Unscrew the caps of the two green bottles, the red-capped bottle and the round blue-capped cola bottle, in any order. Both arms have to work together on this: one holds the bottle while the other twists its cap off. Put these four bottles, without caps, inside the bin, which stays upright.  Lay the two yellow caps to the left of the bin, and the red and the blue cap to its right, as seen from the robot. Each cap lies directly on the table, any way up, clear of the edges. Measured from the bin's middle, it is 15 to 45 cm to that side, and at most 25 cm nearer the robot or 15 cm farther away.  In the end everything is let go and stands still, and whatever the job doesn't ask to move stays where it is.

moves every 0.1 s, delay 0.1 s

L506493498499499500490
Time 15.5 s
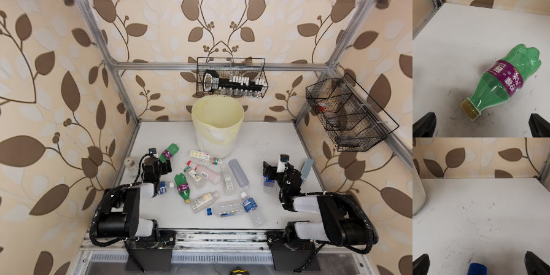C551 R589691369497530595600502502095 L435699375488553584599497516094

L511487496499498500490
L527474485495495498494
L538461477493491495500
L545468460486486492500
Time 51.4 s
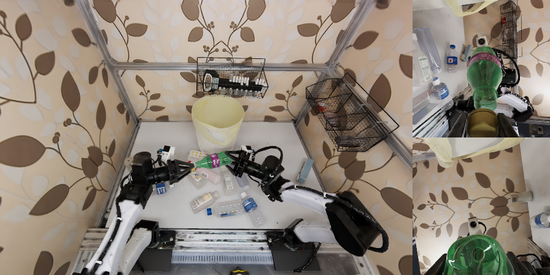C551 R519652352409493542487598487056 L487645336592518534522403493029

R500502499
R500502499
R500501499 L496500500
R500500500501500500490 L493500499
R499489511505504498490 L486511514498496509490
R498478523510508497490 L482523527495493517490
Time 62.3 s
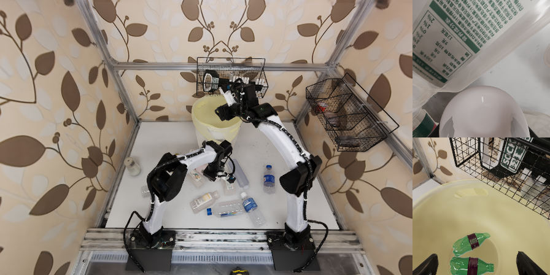C551 R524628405450551570582502557078 L509703355502600504444505418055

R530484424487495527500 L497438497501498499490
R528494423485494528500 L495434495500496499490
R526507424481495530500 L492443491499479497490
R525515426478496532500 L490455487497462494490
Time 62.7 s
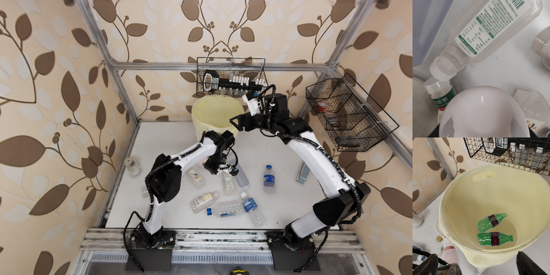C551 R537627379437547562578530556078 L511686357505600507448509415055

R522524428471498535517 L488469484495446492490
R520530428466499538517 L490475486495437490490
R517530427462500541510 L492478488495431488490
R517530424459500543500 L493480488494428486490
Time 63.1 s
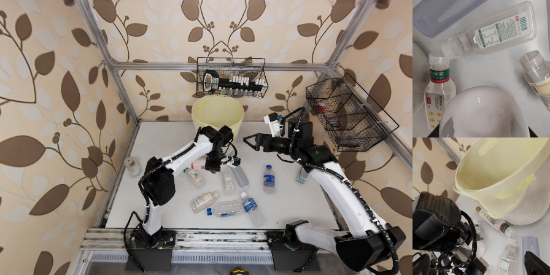C551 R548638356425541552563568537094 L509679352508600506498506400055

R512525427462500541500 L495479490493426485490
R508521432466499538500 L497479493494426483490
R500512454476496527500 L499479496493426482490
R496506474484495518500 L499480498492426481490
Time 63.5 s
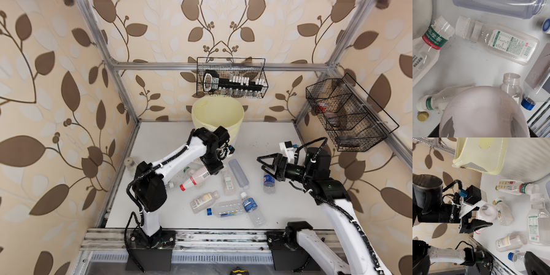C551 R554645337417529548538592511094 L508675348513599507556498417055

R494501490490495510500 L501480502490426480490
R495506495493496506500 L500480505489427479490
R497506497495497504500 L500481510487427478490
R497506498496497503500 L500482513486428478490
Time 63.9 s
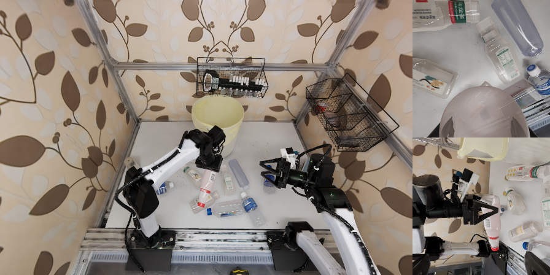C551 R553645333413523544528596505094 L508670348523597509596479481055

R498506498497497502500 L501482515484429477490
R498506498497497502500 L502482517483430476490
R498506499497498501477 L502481517481431475490
R498505501498499501477 L502481517480432474490
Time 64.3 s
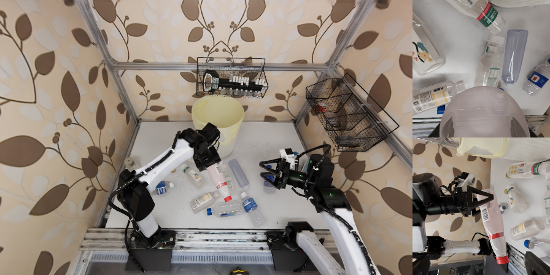C551 R552645333412523542527596504084 L507667352533594513580465549055

R489505505499499500486 L502482515483444477490
R481506509 L502484512486455481490
R480505511 L502486509492472487490
R486503514501504499500 L502489506497483491490
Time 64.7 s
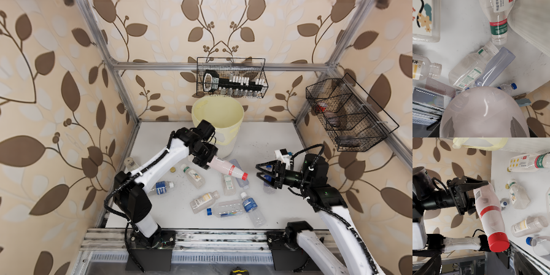C551 R547648333410523536525597502071 L507665355540590515541467585055

R495500514502506499500 L501490505500491494490
R499498511502506499500 L500491505502495496490
R502498508502505499500 L499491505503497496490
R502498505502504499500 L499491505503498497490
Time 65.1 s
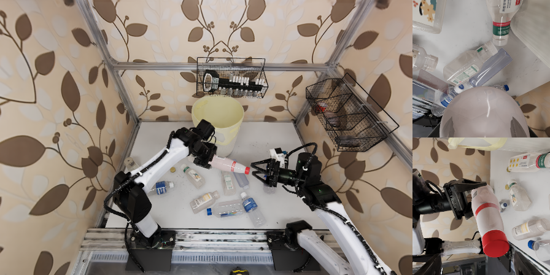C551 R546649335411523539526597501071 L508665355541590516535468588055

R501499504502503499500 L499492504503498497490
R501499503502503499500 L500494503502499498490
R501499502 L500497502
hold
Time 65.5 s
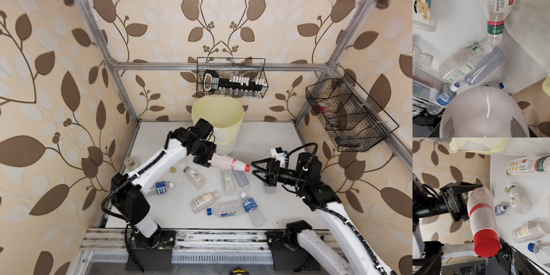C551 R546648336412523541526596501071 L507663356543588519533465588055

hold
hold
hold
hold
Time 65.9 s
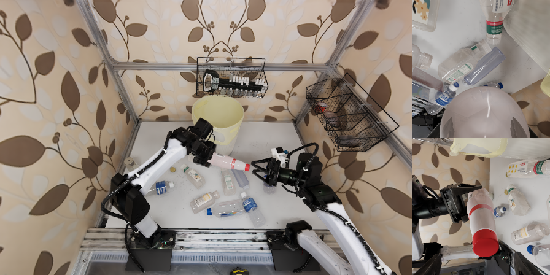C551 R546648336412523542527596502071 L507662356543588519532465588055

R499502500
R499503501500499501500
R498507502501499502500
R497509503501498504500
R492508505501498504500
R487503507502498503500
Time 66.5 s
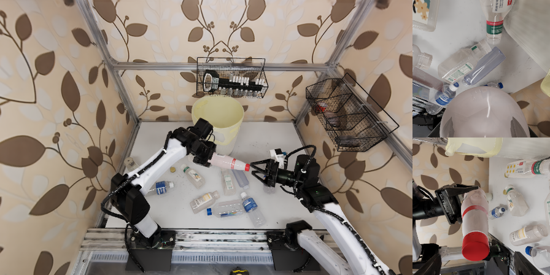C551 R545653337412522542525597501071 L507662356543588519532465588055

R485498507502498502483
R488497508502500502483
R495497507502501501491
R499498506
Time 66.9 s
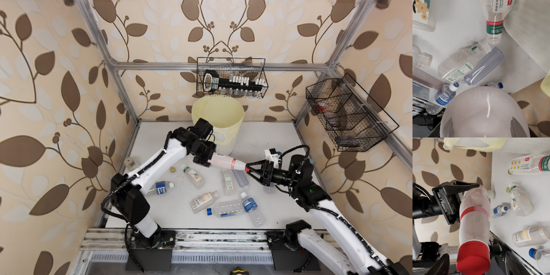C551 R541653338410520539523597504055 L507662356543588519532465588055

R501498504500502500460
R501499503500501500460
R501499503500501500478
R501500502500501500486
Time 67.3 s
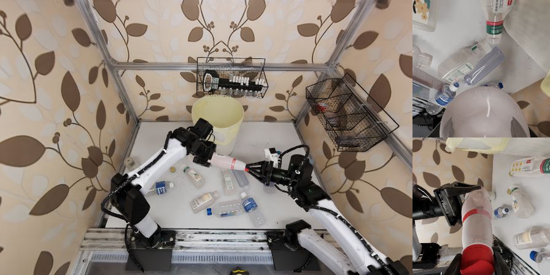C551 R541652339411520540523597504030 L507662356543588519532465588055

R501500502500501500486
R501499502500501500486
R500500502
R500500502
R500500502511498495490
R500499501522495490490
R501499500541491481490
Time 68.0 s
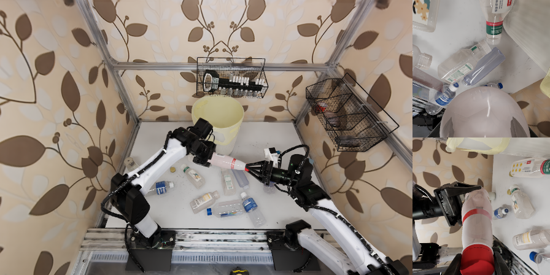C551 R541652339411520540525596509030 L507662356543588519532465588055

R501499500556488475490
R502499499567486470490 L501501499
R502498499572484467490 L501501499
R502499498574484466490
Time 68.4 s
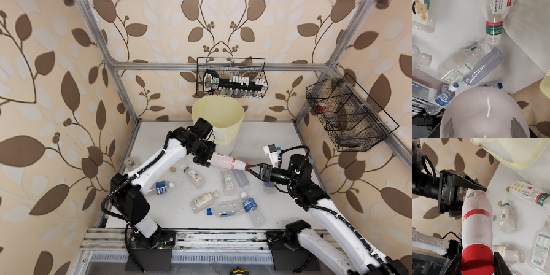C551 R541652339411520540542569559030 L507662356543588519532465588055

R502498498575483466490
R502498497575483466490
R502498497575483466490
R503498496575483466490
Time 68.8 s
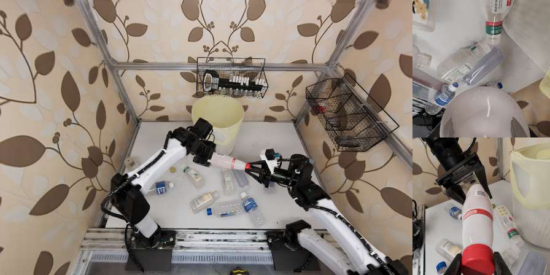C551 R541652340411521541541499591030 L507662357543588519532465588055

R502498496574483466490
R506497493563485471490 L501501498
R510497490551487476490 L501501498
R512497489532490484490 L501501498
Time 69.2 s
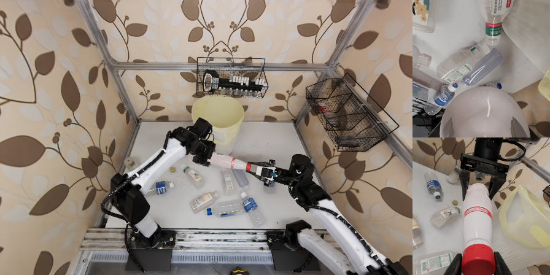C551 R543651339412521542520434573030 L507662357544588520531465588055

R511498489518493491490 L500501498
R504499489507494495490
R500498488503494498490
R498497489501495499490
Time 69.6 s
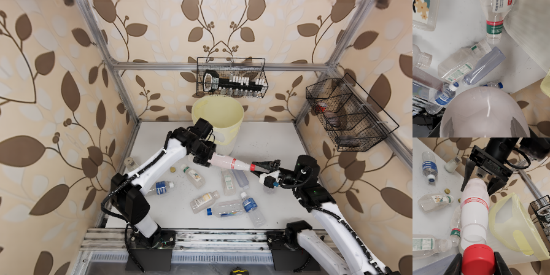C551 R546651339413521544512422562030 L507662356543588519532465588055

R498497491500495500490
R497497491499496500490
R498497492498496501490
R498497493498497501490
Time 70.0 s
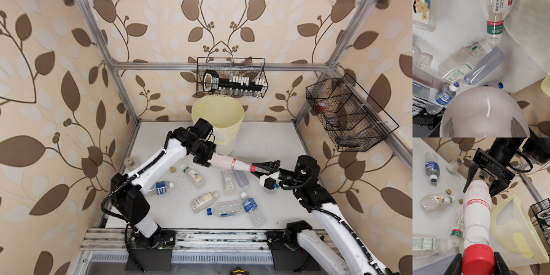C551 R546651338412522542511422561030 L507663356543588519532465588055

R499496495
R499497497
hold
hold
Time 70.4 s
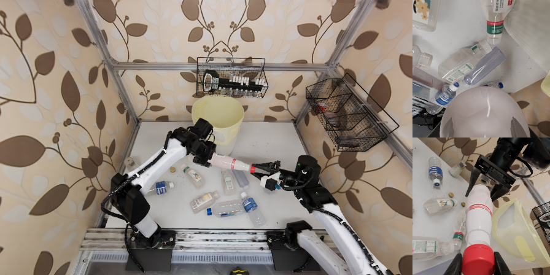C551 R546650336411521540510422562030 L507663356543588519532465588055

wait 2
R504500500
R508500499498501500490
R511507507483506500490 L497488508505499499490
R511515514469510500490 L494476517510499499490
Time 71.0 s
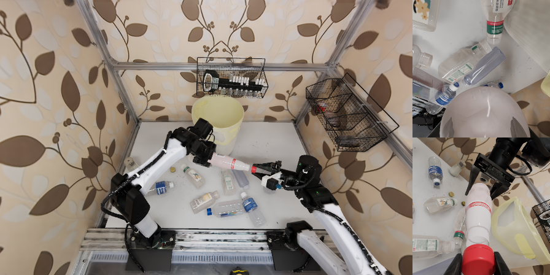C551 R547650337412522541511424564030 L507663356543588519532465588055

R509528525453517499490 L487451530521499499490
R509544534440524498490 L481428541530499498490
R512553537434531495490 L477418550535499500490
R514555535434535492490 L476417555538498501490
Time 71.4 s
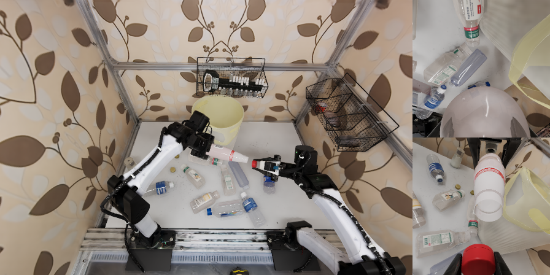C551 R550657348419543540524463590030 L504648367545582537531447579055

R516555533437539488490 L477424564538496504490
R518556533439542484490 L479434573537494506490
R520560532441545479490 L482446585536494509490
R523562532444548475490 L482452592536494512490
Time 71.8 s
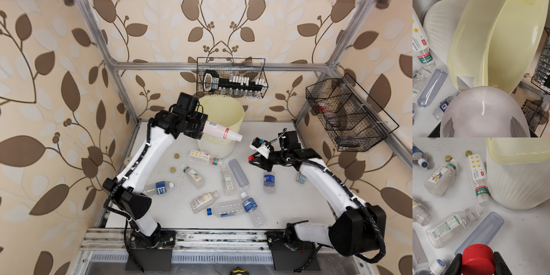C551 R552671362439574530555512583030 L497629386540567563531426560055

R526564530450551470490 L489463593537500521490
R529564528454553465490 L495470592538506529490
R530565523464549463490 L512485574536519539490
R530565519471544462490 L524497557533529547490
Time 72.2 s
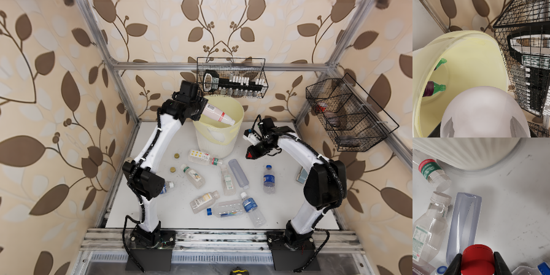C551 R556689377472596511589521540030 L497628413530556577553423536055

R526562504481531470490 L536503535531538551490
R521557496488519479490 L544502522530543552490
R516545489494510487490 L554501512532549550490
R511538491497505492490 L559502508532552548490
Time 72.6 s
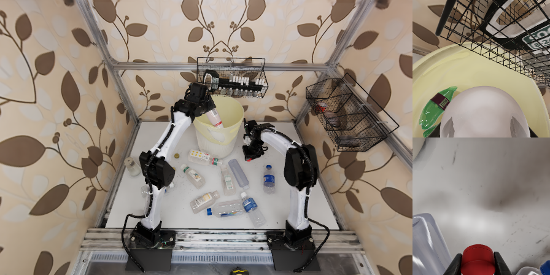C551 R561705379494600500599506514030 L508638421534557575590457493055

R508530492497502494490 L557510508534554545490
R506524493497501495490 L555514511536555542490
R506519493497500495520 L549528513535555538490
R506518490496500495520 L547534515536555534490
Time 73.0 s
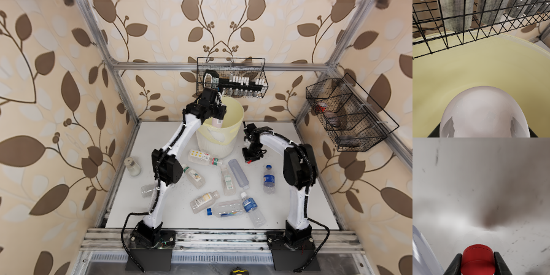C551 R561709380495600502599505512033 L523651422548559565579502439055

R506517489495500495515 L539537510529549526490
R507516487495500495500 L531534506523541519490
R507502487494500495500 L521520501517530511490
R507488487494500495500 L515509497512522506490
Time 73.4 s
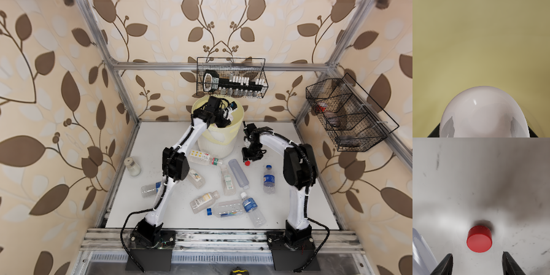C551 R561709380495600502599505512048 L532669422559563551543529414055

R509466484496501495500 L509503499508514503490
R511446484499503497500 L506500502507509501490
R526439467501509497500 L504499505505505500524
R539436452502515498500 L502499505504503499524
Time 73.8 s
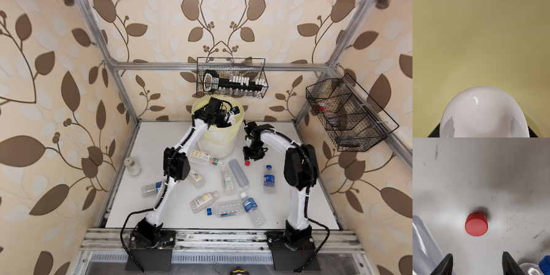C551 R563700377497600501599503510048 L534670421563563546532534411058

R552450435500522498536 L502498506504501499520
R560469426496527497537 L502496505503501498500
R548498438495523497520 L502493505504500498500
R534517453495518497500 L502492505503500497500
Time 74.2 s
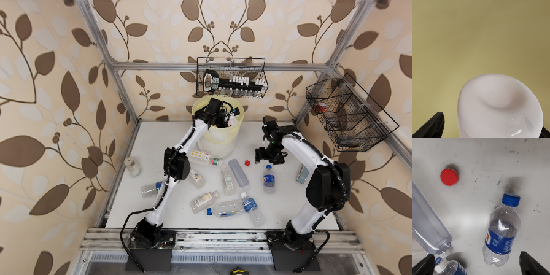C551 R579685358497600504599504486084 L534671421563563546530534411077

R518524474497510497500 L501493505503500498500
R509522490499505497500 L501495503
R505511500502503498500 L501496502
R504505501502502498500 L501497501
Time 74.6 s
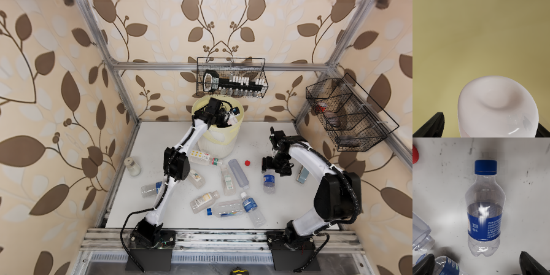C551 R582692352498600501598503478084 L534670422563561547531536412077

R505503498 L501498500
R505503496
R505503494
R505503494
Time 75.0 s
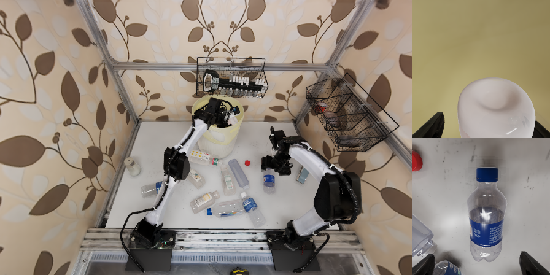C551 R582692353498600502597503477084 L534670422564561548531536412077

R504502495
R503500497
R502499498
R501499498
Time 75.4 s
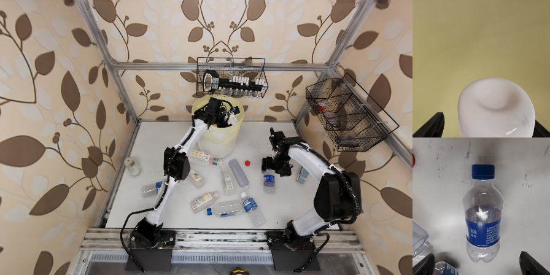C551 R583693352499600501597501477084 L534670422564561548531536412077

hold
hold
hold
hold
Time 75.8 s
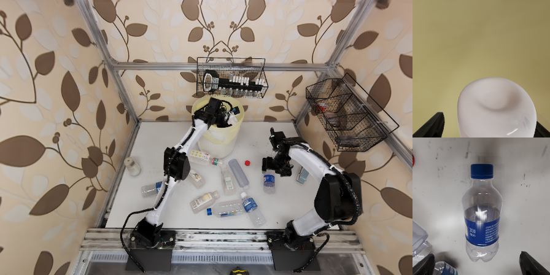C551 R583693352500600502597501477084 L534670422564561547531536412077

L500498499
L500497499
L500497500
L500496500
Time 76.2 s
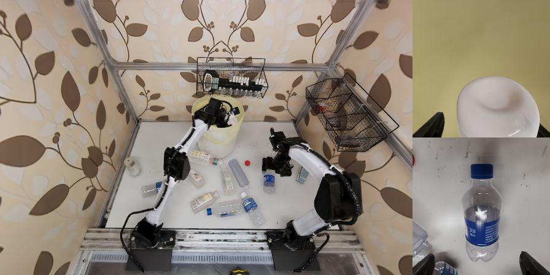C551 R583693352500600502597501477084 L534671422563561547531536412077

L500496500
R501502500 L500496500
R503505501499499500500 L500496500
R506512503499497500500 L500497500
R509518506499496500500
R508524508499495501500 L500504499
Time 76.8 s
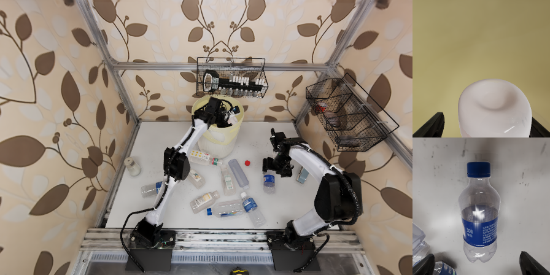C551 R585694351500600501597500477084 L535668423564560548531537413077

R505527509499495501500 L500506499
R501536509500496501500 L500505499
R499543508501496501500 L500505500
R498542509501497501500 L500504500
